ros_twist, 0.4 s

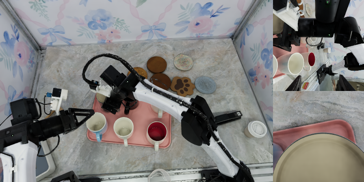R 348 159 80, 15 44 -88, 93 -35 -2, 92. L 220 209 252, 40 -86 -33, -15 -42 90, 54. Camera -1 58 834, 46 -3 -89, -7 -100 0

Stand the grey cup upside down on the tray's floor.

right_twist: {linear: {x: -0.024, y: -0.037, z: 0.075}, angular: {x: 0.08, y: -0.03, z: -0.01}}
right_gripper: {position: 0.093}
left_twist: {linear: {x: 0.000, y: 0.000, z: 0.000}, angular: {x: 0.00, y: 0.00, z: 0.00}}
left_gripper: {position: 0.054}
